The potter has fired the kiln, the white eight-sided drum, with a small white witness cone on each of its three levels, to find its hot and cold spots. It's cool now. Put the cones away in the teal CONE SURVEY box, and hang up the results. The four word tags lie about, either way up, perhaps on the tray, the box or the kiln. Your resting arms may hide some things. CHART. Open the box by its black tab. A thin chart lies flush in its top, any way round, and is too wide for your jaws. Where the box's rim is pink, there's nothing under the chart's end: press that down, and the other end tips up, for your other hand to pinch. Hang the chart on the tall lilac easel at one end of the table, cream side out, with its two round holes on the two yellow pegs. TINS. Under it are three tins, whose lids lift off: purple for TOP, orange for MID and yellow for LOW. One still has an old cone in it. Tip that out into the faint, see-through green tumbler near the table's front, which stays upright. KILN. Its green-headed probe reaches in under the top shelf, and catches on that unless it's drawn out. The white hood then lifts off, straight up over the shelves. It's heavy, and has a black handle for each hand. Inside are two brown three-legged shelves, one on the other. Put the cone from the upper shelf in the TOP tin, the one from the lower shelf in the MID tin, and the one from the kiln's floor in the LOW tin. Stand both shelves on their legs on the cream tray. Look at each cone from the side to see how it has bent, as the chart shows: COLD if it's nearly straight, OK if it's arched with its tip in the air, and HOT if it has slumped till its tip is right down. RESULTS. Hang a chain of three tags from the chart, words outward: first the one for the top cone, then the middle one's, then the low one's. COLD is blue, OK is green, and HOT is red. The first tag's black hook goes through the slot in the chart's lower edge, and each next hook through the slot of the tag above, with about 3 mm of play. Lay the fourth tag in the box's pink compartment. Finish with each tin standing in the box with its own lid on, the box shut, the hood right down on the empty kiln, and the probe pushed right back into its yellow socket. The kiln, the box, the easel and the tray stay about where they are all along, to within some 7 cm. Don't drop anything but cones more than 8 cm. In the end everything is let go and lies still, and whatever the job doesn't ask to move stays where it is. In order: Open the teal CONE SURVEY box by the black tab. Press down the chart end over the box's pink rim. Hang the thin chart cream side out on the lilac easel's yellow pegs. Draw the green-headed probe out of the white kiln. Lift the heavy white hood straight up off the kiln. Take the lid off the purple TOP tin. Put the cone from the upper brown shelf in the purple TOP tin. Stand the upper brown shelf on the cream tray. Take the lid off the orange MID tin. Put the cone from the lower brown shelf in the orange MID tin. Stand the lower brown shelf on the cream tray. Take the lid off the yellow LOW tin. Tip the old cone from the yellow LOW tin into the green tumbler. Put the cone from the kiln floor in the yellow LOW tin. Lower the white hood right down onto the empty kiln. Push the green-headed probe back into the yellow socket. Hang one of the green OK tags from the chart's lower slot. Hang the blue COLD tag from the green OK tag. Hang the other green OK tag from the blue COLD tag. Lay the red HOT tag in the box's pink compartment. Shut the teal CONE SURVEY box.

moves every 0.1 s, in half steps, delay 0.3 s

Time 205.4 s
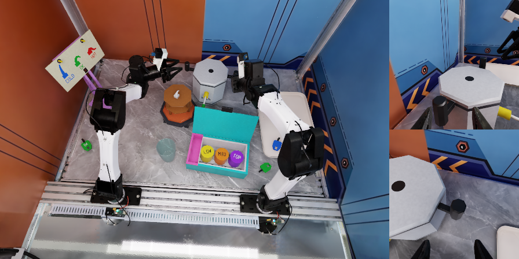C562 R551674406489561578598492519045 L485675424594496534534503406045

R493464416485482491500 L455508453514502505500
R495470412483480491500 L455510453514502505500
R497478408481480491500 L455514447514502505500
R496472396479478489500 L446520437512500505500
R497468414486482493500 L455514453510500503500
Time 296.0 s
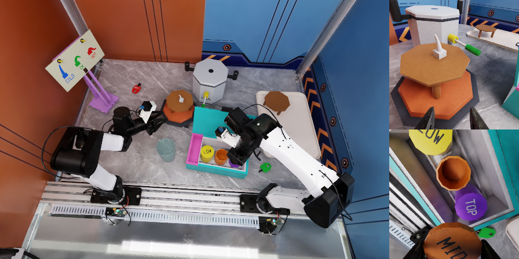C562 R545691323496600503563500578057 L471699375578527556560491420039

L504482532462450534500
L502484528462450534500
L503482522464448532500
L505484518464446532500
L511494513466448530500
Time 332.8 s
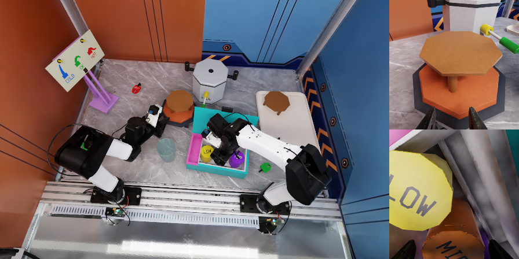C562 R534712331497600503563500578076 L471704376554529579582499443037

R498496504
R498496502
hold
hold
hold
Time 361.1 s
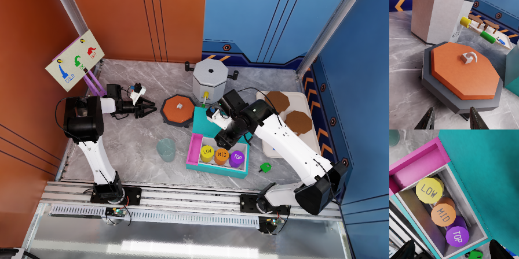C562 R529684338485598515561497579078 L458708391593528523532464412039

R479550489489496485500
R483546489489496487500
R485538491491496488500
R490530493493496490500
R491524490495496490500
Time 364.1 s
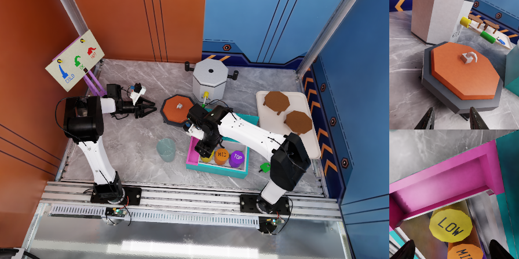C562 R517704336497600502553500585078 L458708391593528523532464412039

R502528496498500500500
R500520498
R502522496
R506526494
R508526492498500498500
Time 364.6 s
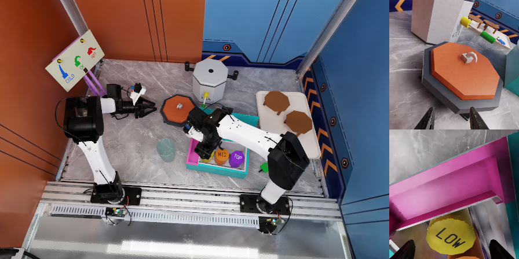C562 R517707337497600502553500585078 L458708391593528523532464412039

R504520494
R502514496
R502514496
R504512496
R506512496
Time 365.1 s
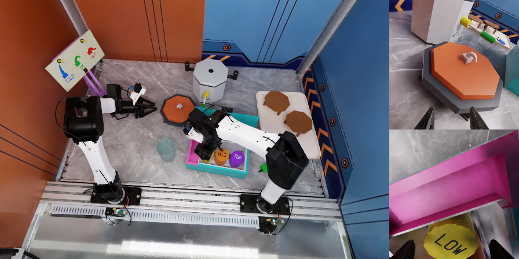C562 R517709336497600502553500585078 L458708391593528523532464412039

R506512496
R504510496
R502506498
hold
hold
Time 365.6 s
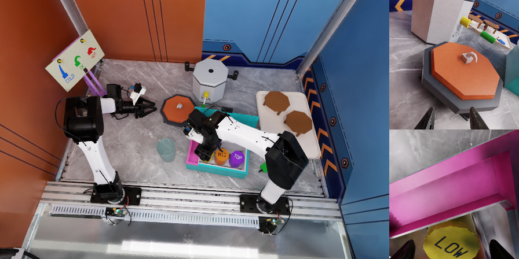C562 R518711336498600501553500585078 L458708391593528523532464412039

hold
hold
R500500500500500500495
R500500500500500500495
R500500500500500500494
R500500500498500500494
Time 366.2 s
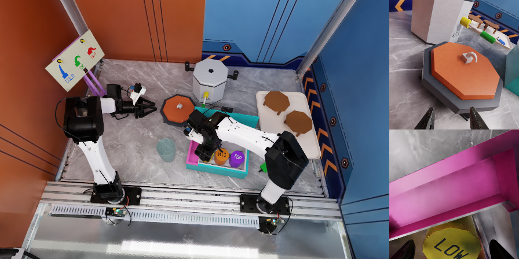C562 R518711336498600502553500585075 L458708391593528523532464412039

R500500500498500500494
R500500500500500500494
R500498500500500500494
R500498500500500500494
R500498500500500500494
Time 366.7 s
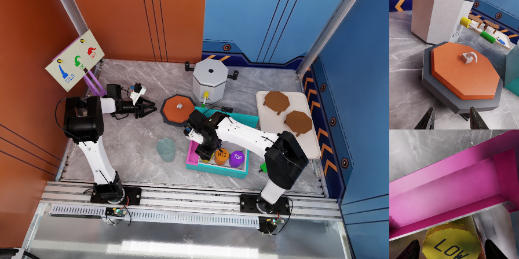C562 R518711336498600501553500585066 L458708391593528523532464412039

R500498500500500500494
R500498500500500500494
R500498500500500500494
R500498500500500500495
R500498500500500500507
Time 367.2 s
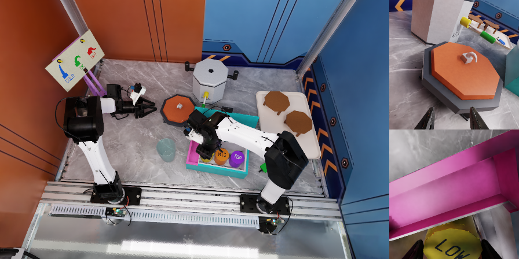C562 R518711336498600501553500585059 L458708391593528523532464412039

hold
hold
hold
hold
R502490498498500500500
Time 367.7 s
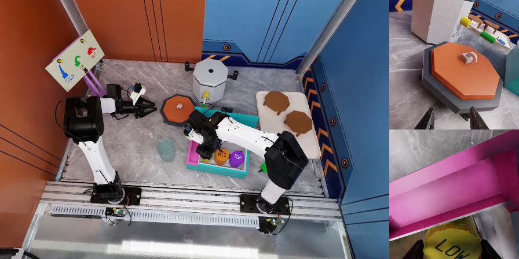C562 R518711335498600501553500585059 L458708391593528523532464412039

R506482496
R508464494498500498500
R508446494498500498500
R504432496
R502426500
R500426502502500504500
R498426502504500506500
R500446498
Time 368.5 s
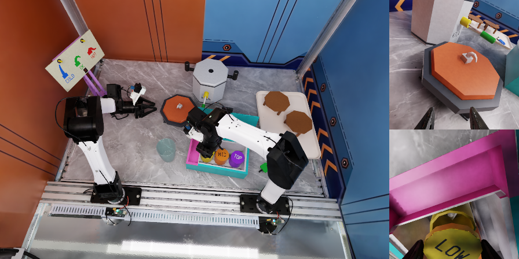C562 R518704335500600500553500585059 L458708391593528523532464412039

R502462496
R504476498
R502480500
R500480502
R498480502504498506500
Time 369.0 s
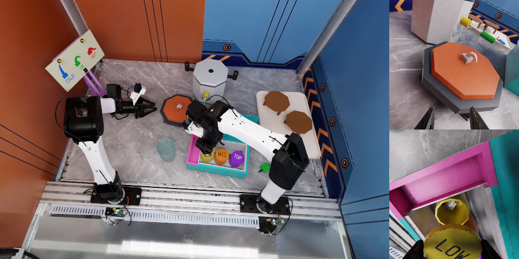C562 R518697336500600500553500585059 L458708391593528523532464412039

R496482502504498506500
R496486502
R498494500
hold
hold
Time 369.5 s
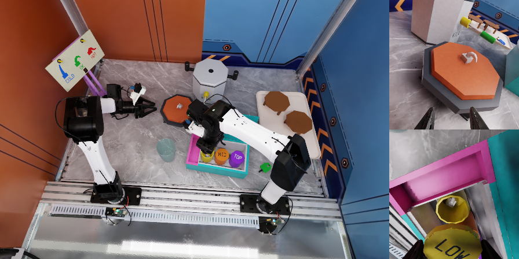C562 R518695336498600502553500585059 L458708391593528523532464412039

hold
hold
R505502476502496498500 L521492479502504508530
R509500451504492498500 L540484458503510516530
R516500431506490496500 L552476437505512524517
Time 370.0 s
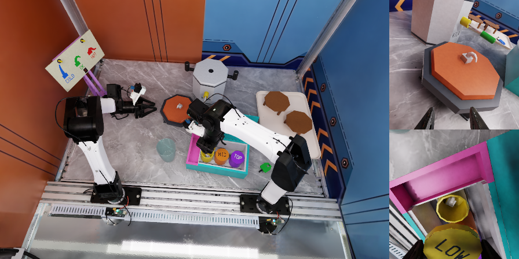C562 R518694336498600502552500585059 L458708391593528523532464412039

R518500425508490496500 L564462428510516525500
R520504429508492496500 L560460428512516525500
R522510433508494494500 L556468431511516523500
R519512457506498494500 L535484448505510518500
R519512457506498494500 L535486446505512518500
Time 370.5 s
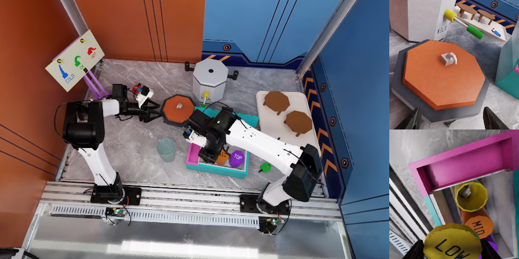C562 R519692323496600504544498590059 L467704382592536516528470409069

R521512451508498494500 L541484441507514520500
R526514436508494494500 L550476429509516521500
R519510455506496494500 L539478442509514515500
R520510459506496494500 L535482444509512515500
R519514451506492494500 L535488442507512518500
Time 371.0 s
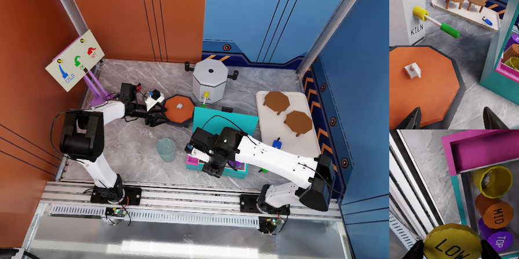C562 R521692310495600507536495593059 L477700372589545509521476405069

R524516434508486496500 L546488429509516521500
R519512455506492496500 L537486444509512515500
R515512485506502496500 L533490448509510515500
R508516508506508494500 L535498446507510518500
R509518510506508492500 L546498435507514522500
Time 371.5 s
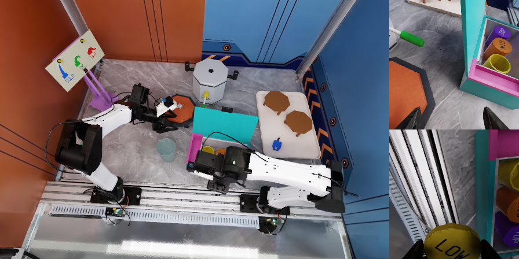C562 R524691297492599508524494597059 L487695361585552501511484402069

R507516510504506492500 L558498428509516521500
R507516510504506492500 L556498439513514521500
R504514508504504494500 L559496446515512521500
R504512506502502496500 L538490472515506515500
R500504504 L543488481517506511500
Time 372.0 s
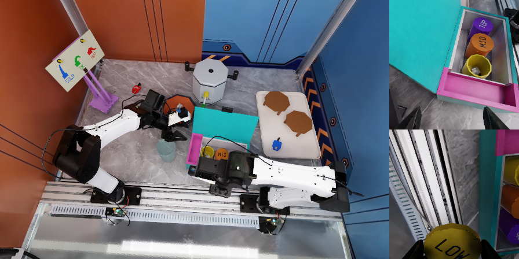C562 R525692297494599510526492596059 L499697346577563492499488401069

R496500502 L551494485517506509500
R496500502 L561500478517510509500
L559504478514510507500
L546510493514506505500
L538508502512504503500
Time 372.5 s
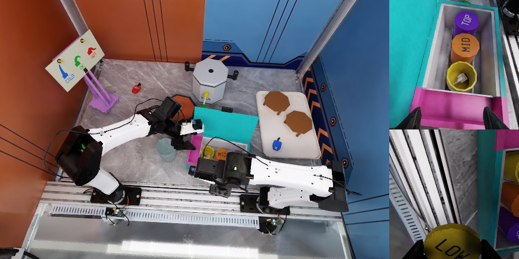C562 R525693298495599510527491596059 L508698339571569489491493401069

L536506506512502501500
L534502504512502499500
L530498502512502499500
L528494506512502497500
L527494508510502497500
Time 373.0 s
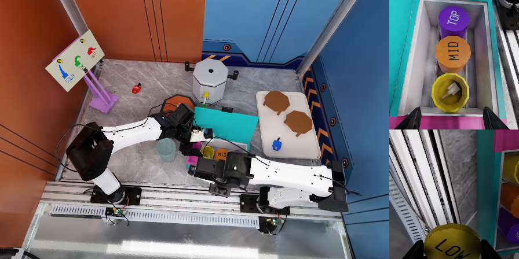C562 R525693298495599511527491596059 L514703335566573486485495401069

L526494506510502497500
L526496504510502497500
L524492505510502495500
L521488509510500495500
L517484513510500495500
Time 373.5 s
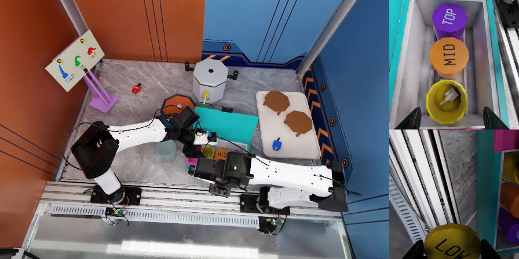C562 R525693298495599511527491596059 L516705333565575485483495402069

L517484513510500493500
L515484511508500494500
L515486509508500496500
L512488507506500496500
L510490507506500498500
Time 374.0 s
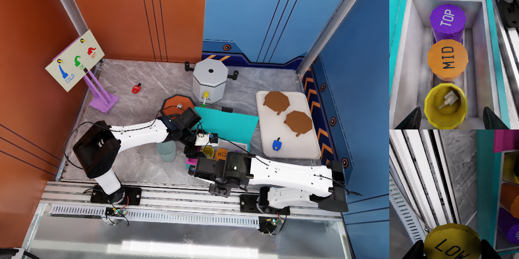C562 R525693298495599511527491596059 L517705334565575486483497402069

L504496504
hold
hold
hold
L508512502500500498500
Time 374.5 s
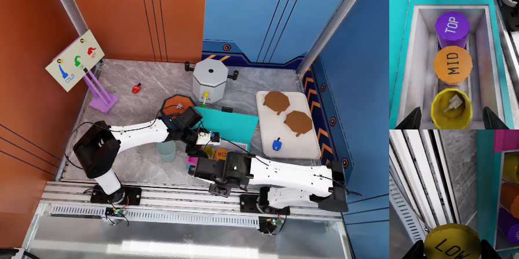C562 R525693298495599511527491596059 L519704335566574488483500401069

L516520505502500496500
L516520503
L508524500
L500524498
L494530496
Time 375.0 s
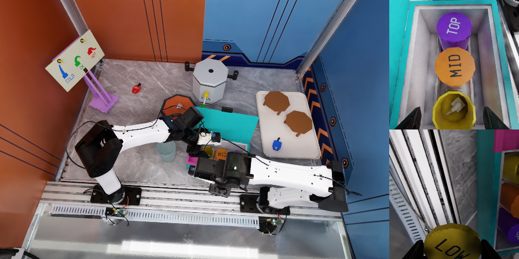C562 R525693298495599510527491596059 L521706335567573489482502402069

L488538493496498504500
L487534491494498506500
L487532491494498506500
L487532491494498504500
L485536489494498504500
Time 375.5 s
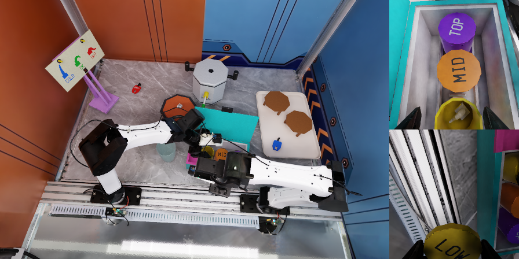C562 R525693298495599510527491596059 L522708336568573490482503402069

L485534489494498506500
L485526489494500506500
L485526491494500506500
L483526489494500506500
L483526491494500506500
